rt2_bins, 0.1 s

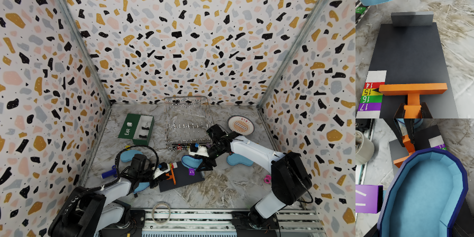R 224 -42 117, -21 65 -73, 97 5 -23, 67. L 185 113 58, 22 -82 -52, -97 -26 0, 16. Camera -110 67 870, 64 -1 -77, 1 -100 2

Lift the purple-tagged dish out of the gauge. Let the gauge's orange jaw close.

0 131 124 141 142 152 115 106 128 127 127 128 128 127 172
